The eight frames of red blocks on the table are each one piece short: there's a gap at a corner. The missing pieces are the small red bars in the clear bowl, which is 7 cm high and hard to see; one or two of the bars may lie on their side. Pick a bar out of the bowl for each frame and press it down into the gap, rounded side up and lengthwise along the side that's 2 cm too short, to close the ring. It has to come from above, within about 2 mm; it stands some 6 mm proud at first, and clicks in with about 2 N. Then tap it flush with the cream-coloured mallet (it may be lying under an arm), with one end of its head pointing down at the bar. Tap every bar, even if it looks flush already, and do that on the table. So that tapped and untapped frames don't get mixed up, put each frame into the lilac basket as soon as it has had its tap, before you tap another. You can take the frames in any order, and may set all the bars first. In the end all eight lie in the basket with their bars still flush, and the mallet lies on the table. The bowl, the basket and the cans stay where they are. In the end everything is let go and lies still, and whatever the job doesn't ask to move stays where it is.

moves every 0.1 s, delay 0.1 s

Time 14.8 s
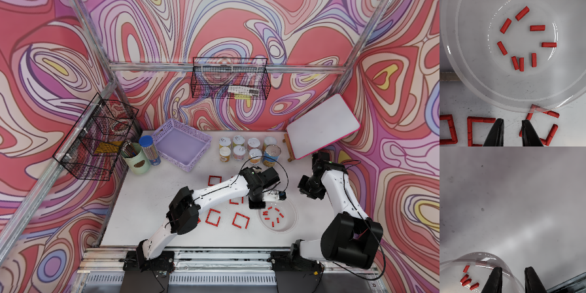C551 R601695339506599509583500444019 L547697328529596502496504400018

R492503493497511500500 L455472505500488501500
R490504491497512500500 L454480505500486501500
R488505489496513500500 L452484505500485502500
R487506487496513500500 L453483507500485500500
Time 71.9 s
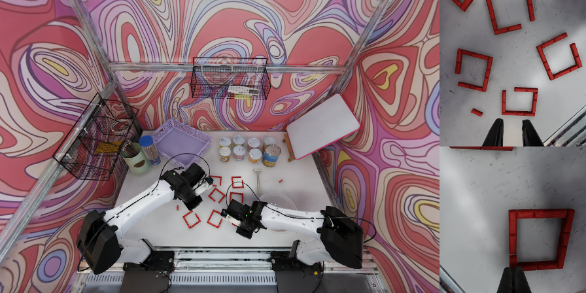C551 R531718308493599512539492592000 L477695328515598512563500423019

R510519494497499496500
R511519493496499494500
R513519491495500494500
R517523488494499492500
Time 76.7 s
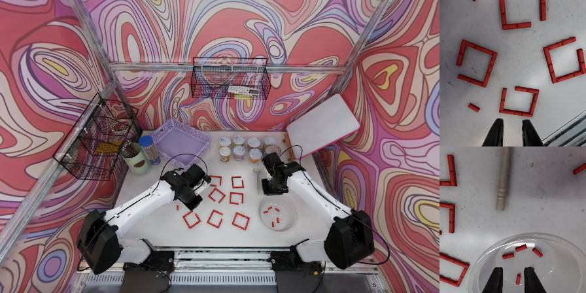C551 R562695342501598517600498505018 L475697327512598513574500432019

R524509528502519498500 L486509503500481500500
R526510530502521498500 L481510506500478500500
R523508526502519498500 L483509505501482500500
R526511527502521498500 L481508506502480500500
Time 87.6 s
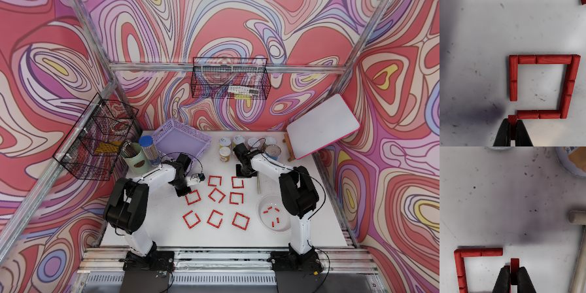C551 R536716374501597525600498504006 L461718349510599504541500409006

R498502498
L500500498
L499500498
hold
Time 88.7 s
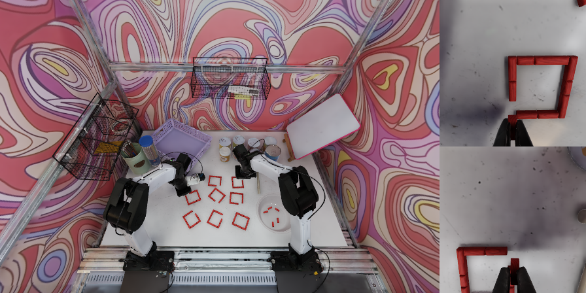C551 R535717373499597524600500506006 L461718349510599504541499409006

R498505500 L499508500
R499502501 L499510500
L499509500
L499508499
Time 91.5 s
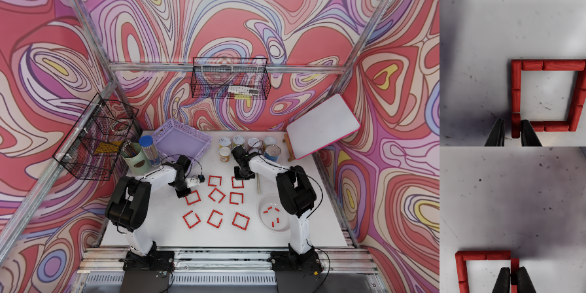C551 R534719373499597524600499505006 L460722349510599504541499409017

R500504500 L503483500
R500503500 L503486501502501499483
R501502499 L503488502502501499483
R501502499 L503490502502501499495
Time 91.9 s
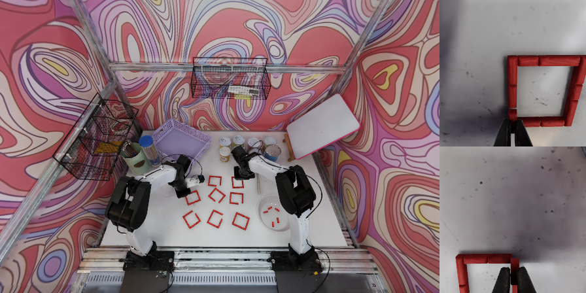C551 R534720374499597524600500505006 L460721348509600502541498409006

R501503498 L503492502
R501502498 L503495502
R501502498 L504498502
R502503498 L503502500
R502503498 L501506498500500500495
R501502498 L500510494498500501495
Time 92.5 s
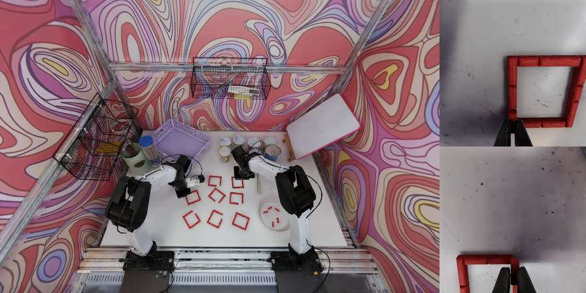C551 R534720374499597525600500505006 L460721349510599503541499409006

R502502497 L498513491496500502495
R502502497 L496519487494500503495
R502502497 L494524483492500504495
R502502497 L494523483492500504495
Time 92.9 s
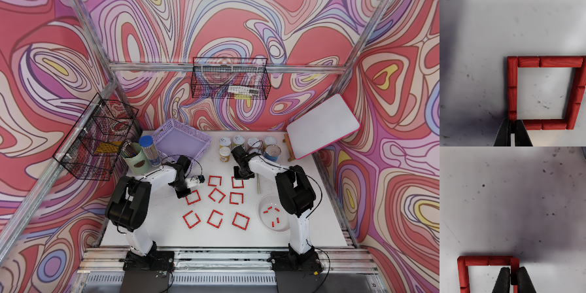C551 R533720374499597525600500506006 L460722349510599503541499409006

R502502496 L494522483492500504495
R502502496 L496518487494500503495
R502502496 L497514490496500502495
R502502496 L499511492497500502495
R502502496 L500509494498500501495
R502502496 L500507495
R502502496 L501504497499500500495
R502502496 L502502499500500500495
R502502496 L503500500501500499495
R501502496 L503500501
R501502496 L503500501
R502502496 L503500501
R502502496 L503500500
R502502496 L503500501
R502502496 L503500501
R502502496 L503500500
R501502496 L503500501
R501502496 L503500501
R501499498499500499495 L501495500501500500514
R500496500500500500495 L499490500500500500508
R501496499 L501488501501500500506
R502495497 L504487499
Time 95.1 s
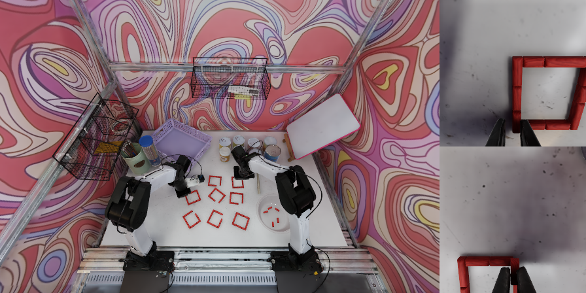C551 R533720374499597526600500506006 L460722349510599504541500409015

R503495496 L505486500
R503496496 L505488501
R501496498 L504491501
R498491503 L503492501
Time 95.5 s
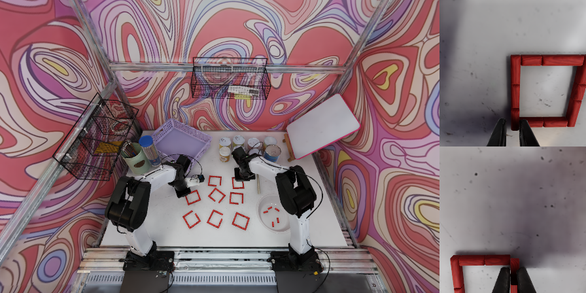C551 R535721372500597524600499506006 L460721349509599504541499409014

R498491503 L503492501
R498491504 L503492501
R498491503 L503492501
R498491503 L503492501
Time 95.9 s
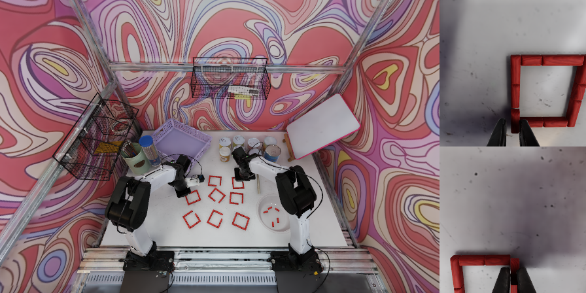C551 R535721372500597524600499506006 L460721349509599504541499409014

R498491503 L503492501
R498492503 L503493501
R498492504 L502494501
R497493505 L501495501
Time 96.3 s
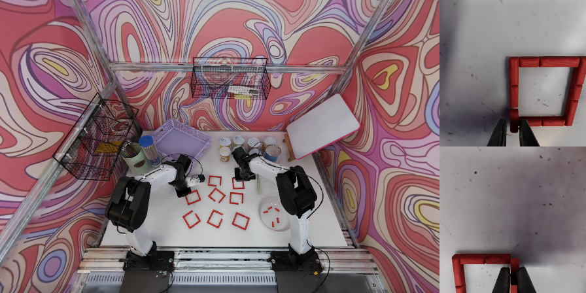C551 R535720372500597524600499506006 L461720349509599504541499409014

R497495504 L500497501
R498497504
R498497504
R498498503
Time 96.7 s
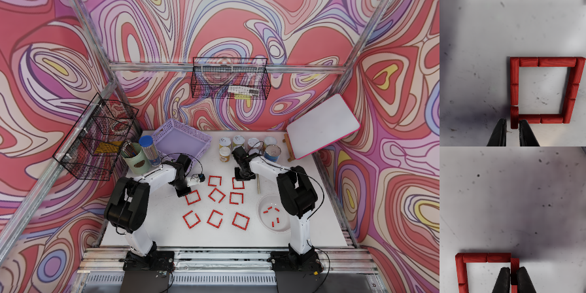C551 R535719372499597524600499506006 L461719349510599504541500409014

R498498503
hold
hold
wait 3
R501500498 L501500500500500499486
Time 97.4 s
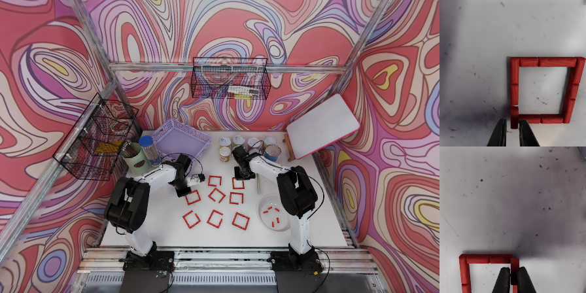C551 R534719373499597525600500506006 L461719349510599504541500409014

R502500496 L502499499500500499486
R502500496 L502500499
R503501495
R503505494 L502502499
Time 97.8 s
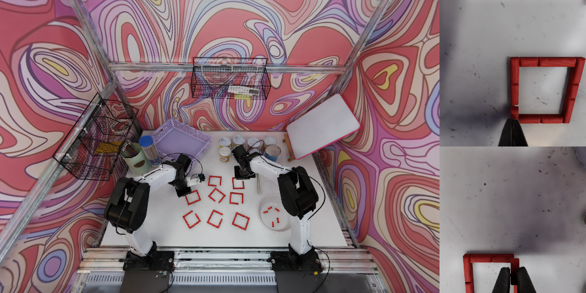C551 R534717374498596527600500506006 L461719349510599504541500409000

R503507493 L502503499
R504507493 L502504499
R504507493 L502506499
R503506495 L501509498499501500500
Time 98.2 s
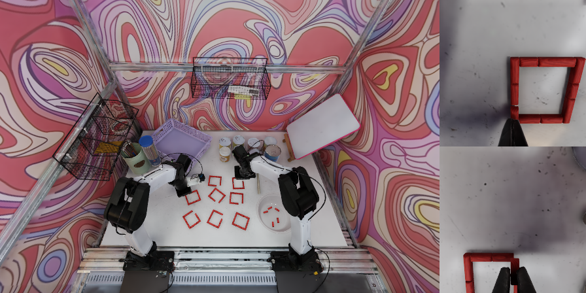C551 R534717373498596526600500506006 L461719349510599505541500409000

R501503497 L500513495
L498518491496501501500
L496522488494501502500
L495524486493500503500
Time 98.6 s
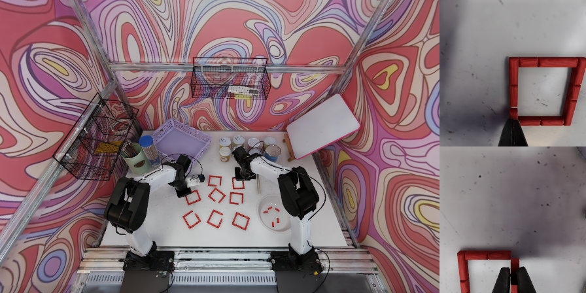C551 R535719372499597525600500506006 L461720349510599505541500409000

L493529483491500504500
L493528483491500504500
L493527483491500504500
L495522487493501503500
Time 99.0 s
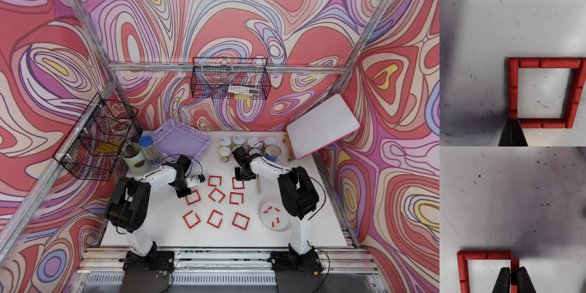C551 R535719372499597525600500506006 L461722349510599504541500409000

L497514491495501502500
L498511493496501501500
L499509495497501501500
L500507496498501500500
L501505498
L501502500500501500500
L502500501501501499500
L502500502
L502500502
L502501502
L502501502
L502500501
L502500502
L502500502
L502500502
L502501501
hold
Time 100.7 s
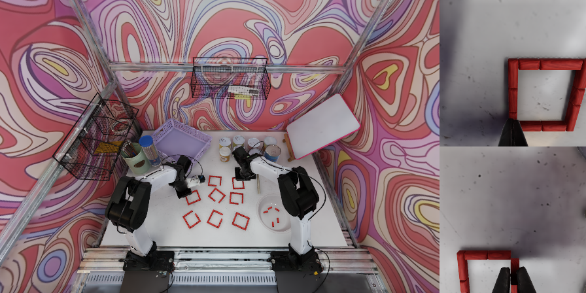C551 R535719372499597525600500506006 L461722349510599504541500409000

hold
hold
L499501498
L499501498
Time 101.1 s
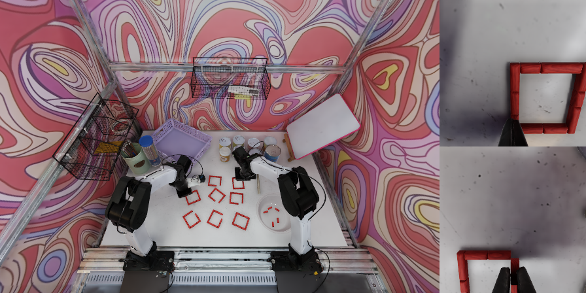C551 R535719372499597525600500506006 L461722349511599505541500409000

L499501498
L499501498
L499501498
L499501498
L499501498
L499501498
L499501498
L499501498
L499501498
L499501498
L499501498
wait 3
R500501500
R500502500
R500503500
R500504500
R500505500
R500506500
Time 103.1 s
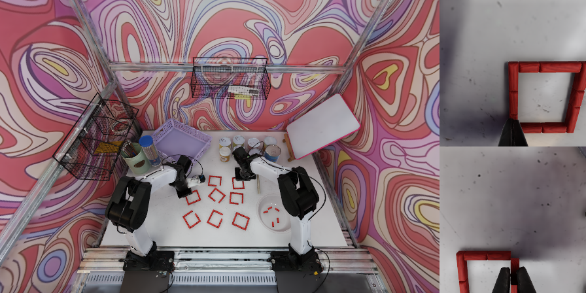C551 R535719372499597525600500506006 L461722349511599505541500409000

R500505500
R500504500
R500503500
R500503500
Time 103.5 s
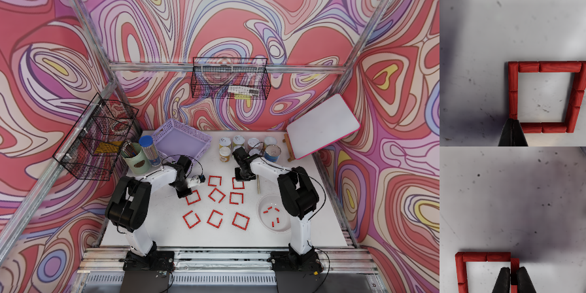C551 R535720372498597526600500506006 L461722349511599505541500409000

R500503500
R500503500
R500503499
R500503499
R500503500
R501503499
R501503499
R500503499
R500503499
R500503499
R501503500
R501503499
R501503499
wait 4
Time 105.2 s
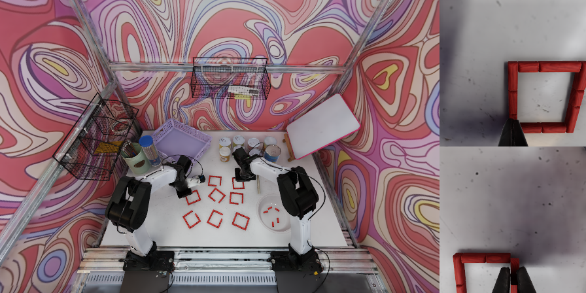C551 R535720372499597525600500506006 L461722349511599505541500409000

hold
R500495500500500500514
R500490500500500500511
R500486504500500500508
R500483508
R499483509
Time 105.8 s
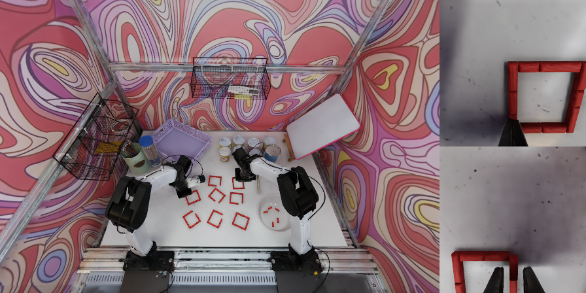C551 R535720372499597525600499506017 L461722349511599505541500409000

R498488506
R501494501
R501495501
R501495502
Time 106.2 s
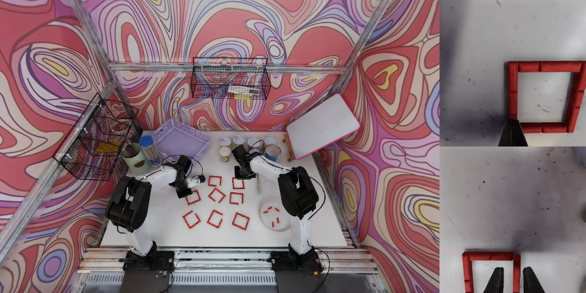C551 R534717373499597526600500506017 L461722349511599505541500409000

R500496502500500500483
R500498502500500500483
R500501502
R501504502
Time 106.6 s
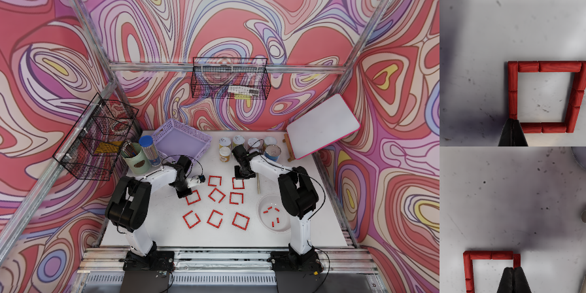C551 R534717373499597525600500506000 L461722349511599505541500409000

R501507501
R500508502
R501512499500500500500
R502516497499500499500
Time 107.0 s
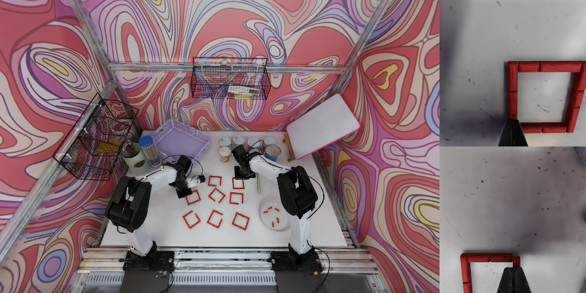C551 R534718373499597525600499506000 L461722349511599505541500409000

R504521492496500498500
R505524488494499498500
R507531483492499497500
R510539478489499496500
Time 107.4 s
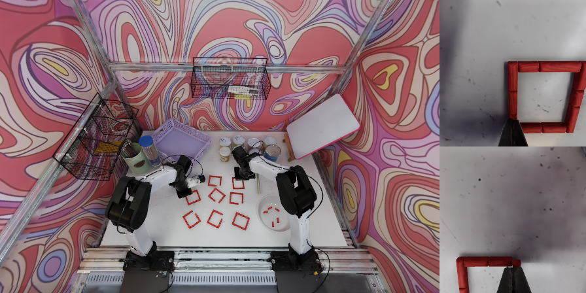C551 R534720373499597524600499506000 L461722349511599505541500409000

R510538478489500496500
R509534479489500496500
R505514491496500498500
R500496503503500500500
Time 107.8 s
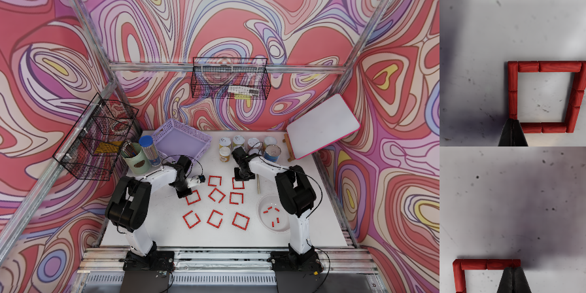C551 R534721373499597524600499506000 L461722349511599505541500409000

R500497503
R500498502
R500498502
R500498502
R500498502
R500498502
R500498502
R500498502
R500489502502499500519 L500496500500500500519
R500479502502498500519 L500492500500500500519
R506467495501492499513 L499488500500497500514
R511456489501486498500 L499485501500495500500
R511457489502486499500 L499484501500495499500
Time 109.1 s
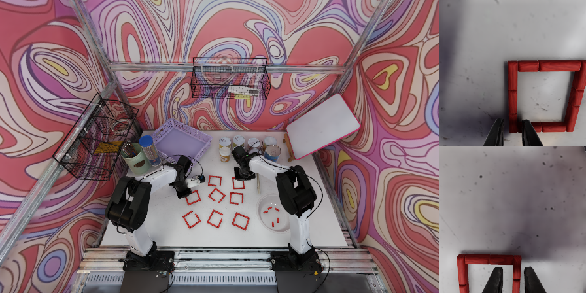C551 R535719372500597523599498510018 L461722348510599503541499409018

R515457484502485499500 L496479504502491499500
R520463478501484499500 L494474507504488498500
R525467470499483498500 L490470508505486498500
R520476474499487498500 L492475509505488498500
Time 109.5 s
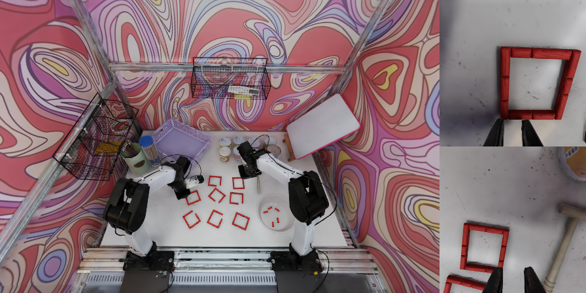C551 R540707369497597524597497524018 L459719346509600501547497412018

R520479473500487498500 L487475506505487498500
R522482470500487498500 L482474504504486498500
R528481464499485498500 L475471502504484498500
R521481474500489499500 L481477501503488499500
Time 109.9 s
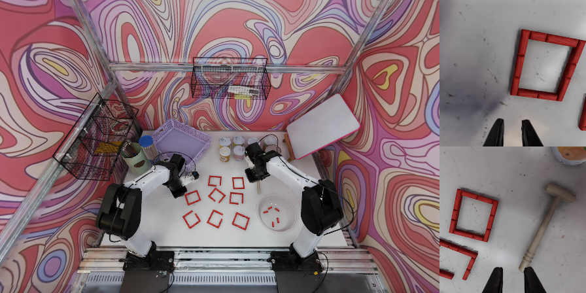C551 R547701361497597523593494535018 L454714346510599505558498418018

R520484473501488499500 L479479497502488499500
R522489469500487499500 L476480495502487499500
R528491461499485498500 L468476494503484499500
R521490471500488499500 L477479497503488499500
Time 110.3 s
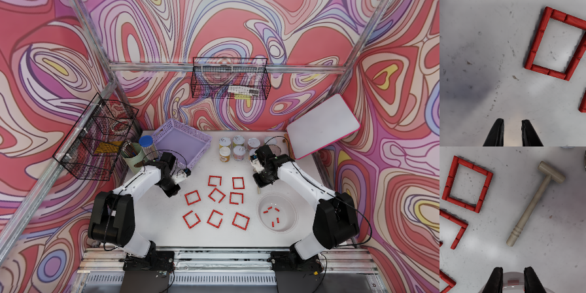C551 R555697353496597523589493545018 L447709345510599507568499427018

R520494472501487499500 L478481496502489499500
R521501469500485499500 L476482495501488499500
R528505462500483499500 L470479495502485499500
R519501472501486500500 L478480497503488499500
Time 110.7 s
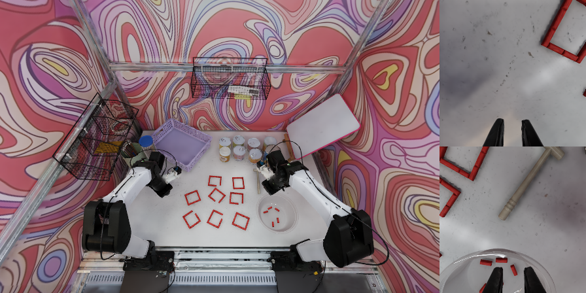C551 R563696345496597522583491555018 L438705342509599508577498436018

R515508475501485500500 L482481498504489499500
R514518476501483499500 L482482499504488499500
R518526472500482499500 L479481500504486499500
R513518481503485500500 L483482501504488499500
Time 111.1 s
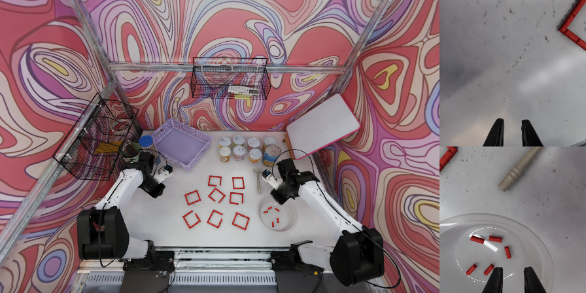C551 R571700336495598520576491565018 L432702340508599509584498446018

R504516492505486501500 L489484503504490499500
R499516498505488501500 L493485505505491499500
R498519499504490501500 L494485507505491500500
R499516500504492501500 L495485507505492500500
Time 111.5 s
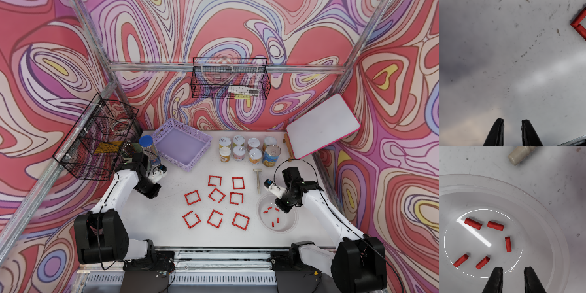C551 R574706331494598519567490573018 L428700338507599509589498454018

R498513501504493502500 L495486507505493500500
R498511501504494502500 L495486508506493500500
R498510500503495502500 L495486508506494500500
R498510499503496502500 L495486508506494500500
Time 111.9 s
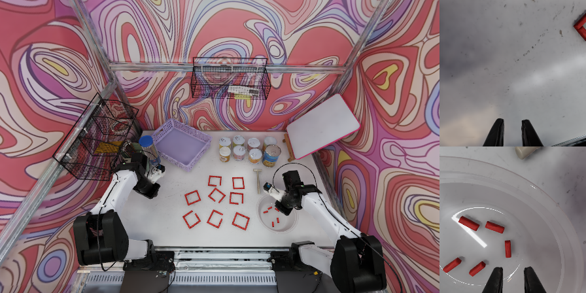C551 R575710331493598520563489577018 L427700338507599510591497459018

R498510499502496502500 L495487508505494500500
R498511498502496502500 L495487508505495501500
R497508499502497502500 L496487508505496501500
R497506499501498502500 L496487508506497501500
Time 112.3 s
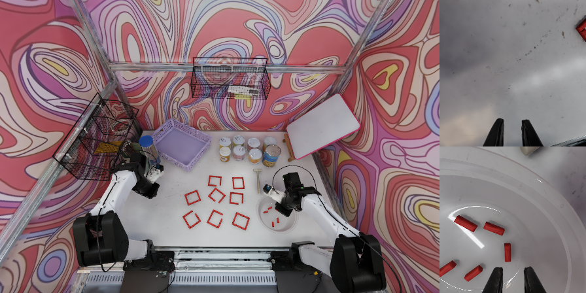C551 R575713331493598521560488579018 L427700338507599510592497462018

R496503499 L496487508506497501500
R496503499 L496487508506497501500
R497502498 L497489508505498501500
R497502498 L498493506503499500500
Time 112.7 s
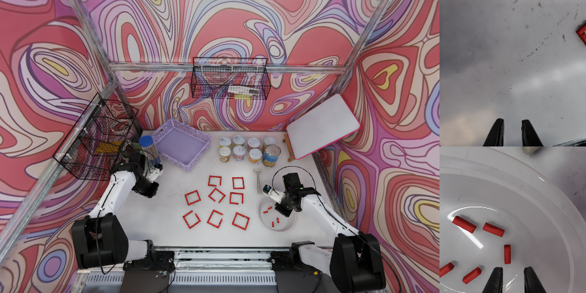C551 R575714331493598521560487579018 L426698339506599513593499464018

R497502498 L499498503
R498501498
hold
hold
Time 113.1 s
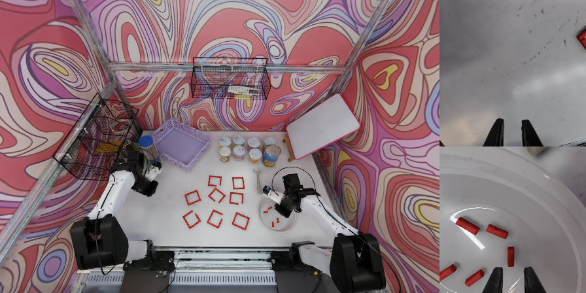C551 R574715330491597520560489580018 L426696340506599515594500465018

hold
hold
hold
hold
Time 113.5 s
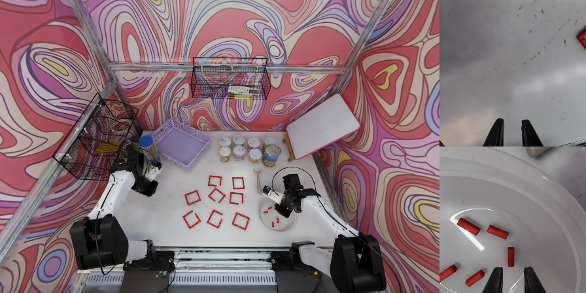C551 R574714330491597521560488579018 L426696340506599515594500465018

R501504502501500500500
R501509505502500500500
R501512504
R500513504
R500512503
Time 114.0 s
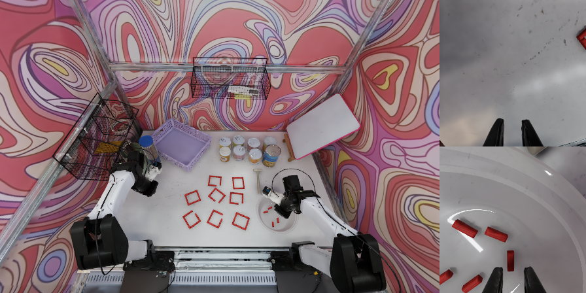C551 R574717330491597523560487579018 L426696340506599515594500465018

R500508503
R500507502
R500507501
R500509499498500500500
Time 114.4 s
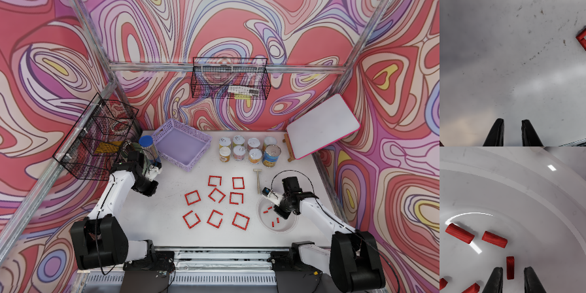C551 R574719331491597524560486579018 L426696340506599515594499465018

R500510498
R500508499
R500505499
R500503500
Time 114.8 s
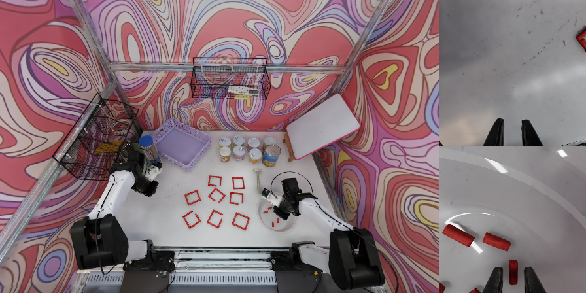C551 R574721330491597523559487579018 L426697340506599515594499465018

R500502500
R500503500
R500503500
R501502500
hold
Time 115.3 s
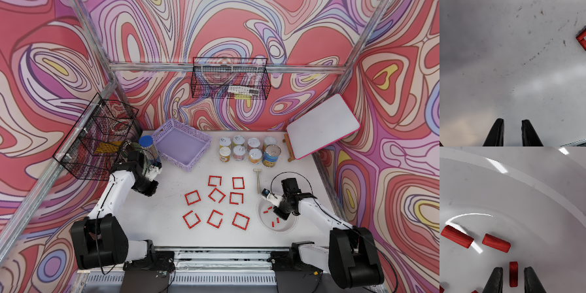C551 R574721330491597522559488579018 L426697340506599515594499465018

hold
hold
hold
R500500500500500500482
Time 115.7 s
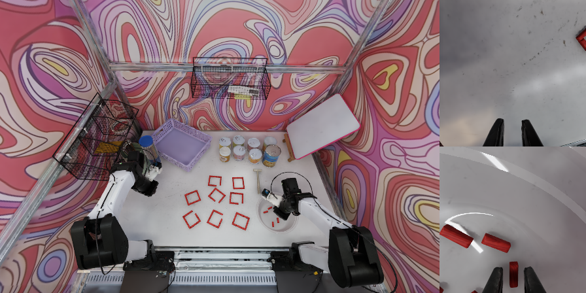C551 R574722330491597522559488579018 L426697340506599515594499465018

R500500500500501500482
R500500500500501500495
R500500500500501500495
R500500500500500500495
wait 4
R498492501500498500495
R497485501499495500495
R488472502499492500495
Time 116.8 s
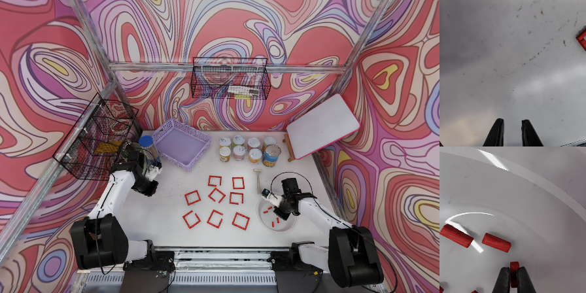C551 R574721330491597521559488580006 L426697340506599515594499465018

R480462504500488501495
R465455503499485501495
R455453501498484501495
R453461499497486500495
